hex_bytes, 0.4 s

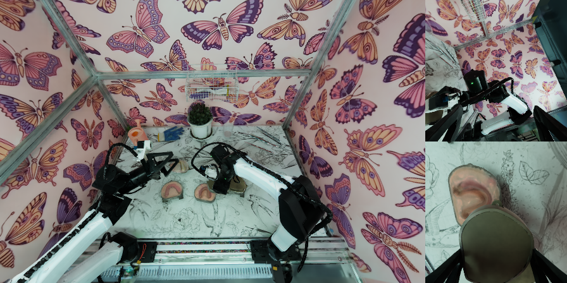R 26 702 312, -22 97 5, 28 1 96, 85. L -147 451 296, 86 -14 49, 4 -94 -34, 95. Camera 798, -1 77 64, 100 1 0

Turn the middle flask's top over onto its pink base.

8027FE7FC80E8097F95E27F87FE7FF8017F4802002
